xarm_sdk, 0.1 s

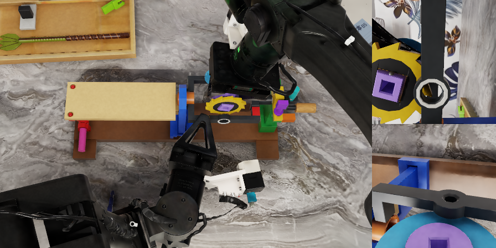R 322 -82 141, -2 27 -96, 0 -96 -27, 40. L 277 -49 113, 97 -25 -1, -1 1 -100, 14. Camera -4 -6 834, 36 -2 -93, 1 -100 3
right.set_servo_cartesian([322.1, -82.3, 141.2, -164.4, 1.3, 0.6])
right.set_gripper_position(360)
left.set_servo_cartesian([277.2, -49.3, 112.7, -90.7, 0.2, -104.5])
left.set_gripper_position(124)

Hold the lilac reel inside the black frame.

right.set_servo_cartesian([325.2, -81.1, 134.2, -164.9, 1.9, 0.5])
right.set_gripper_position(0)
left.set_gripper_position(0)
